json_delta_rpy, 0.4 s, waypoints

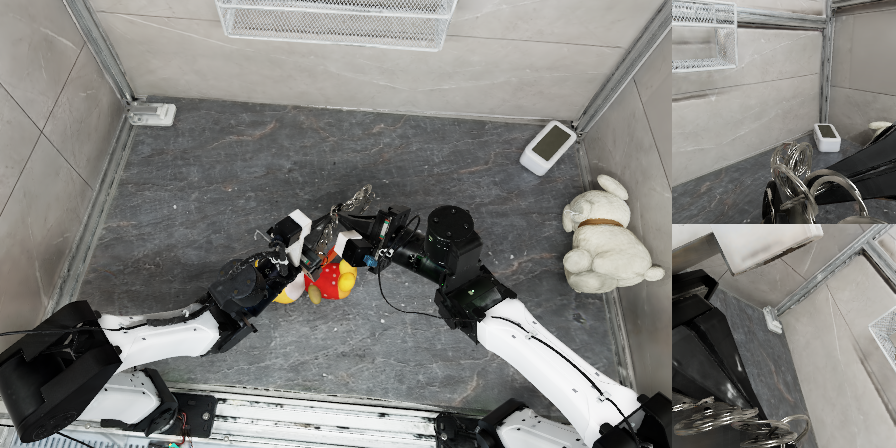R 293 -9 281, 46 87 -17, 66 -21 72, 2. L 301 21 255, 77 -62 14, -63 -78 -4, 2. Camera -47 -12 924, 46 2 -89, 8 -100 1

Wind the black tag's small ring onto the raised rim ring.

{"right": {"position": {"x": 1.9, "y": -3.7, "z": -2.0}, "rotation": {"roll": -0.3, "pitch": 0.6, "yaw": -1.4}, "grip": 0.00}, "left": {"position": {"x": 1.9, "y": 4.0, "z": 0.9}, "rotation": {"roll": -0.4, "pitch": -0.1, "yaw": 1.0}, "grip": 0.00}}
